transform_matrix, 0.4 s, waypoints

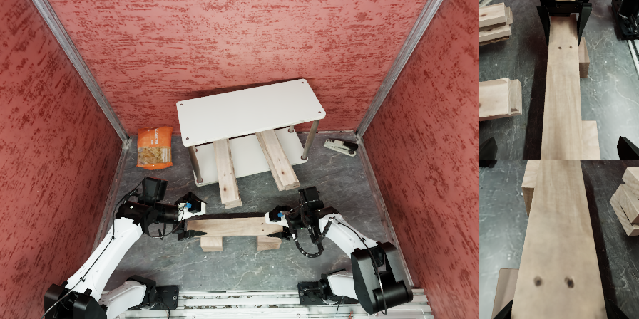R 213 -119 102, 5 83 -56, 99 0 10, 66. L 208 107 206, 7 -82 -56, -100 -2 -9, 93. Camera -99 -18 1005, 56 0 -83, -3 -100 -2
right matrix: -0.086 0.995 0.053 0.213 0.563 0.004 0.826 -0.119 0.822 0.101 -0.561 0.102; gripper: 0.066
left matrix: -0.060 -0.996 0.065 0.208 -0.565 -0.020 -0.825 0.107 0.823 -0.087 -0.562 0.206; gripper: 0.093

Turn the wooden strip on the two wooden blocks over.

right matrix: 0.000 1.000 -0.030 0.194 0.554 0.025 0.832 -0.116 0.833 -0.017 -0.553 0.095; gripper: 0.047
left matrix: 0.014 -1.000 -0.005 0.196 -0.552 -0.004 -0.834 0.108 0.834 0.014 -0.552 0.179
